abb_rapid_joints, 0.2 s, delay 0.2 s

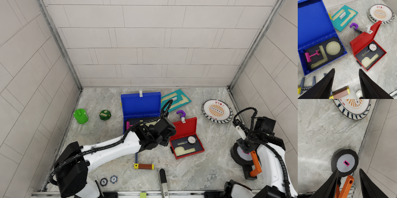R joints -27 61 46 -46 2 -51, 230 -430 137, 41 -25 -88, 32 -86 40, 48. L joints -56 89 69 -33 -20 -26, 266 -3 172, 59 -27 -76, -41 -91 1, 57. Camera -122 66 886, 65 -1 -76, -1 -100 1
T_ROB_R: MoveAbsJ [-26.6,60.6,45.9,-46.2,2.3,-51.4], vmax, fine, tool0;
T_ROB_R: g_MoveTo 47.8;
T_ROB_L: MoveAbsJ [-55.9,89.1,68.5,-33.2,-20.5,-26.4], vmax, fine, tool0;
T_ROB_L: g_MoveTo 56.6;

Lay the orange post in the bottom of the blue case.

T_ROB_R: MoveAbsJ [-44.8,59.3,50.8,-65.7,-7.4,-50.9], vmax, fine, tool0;
T_ROB_L: g_MoveTo 56.3;
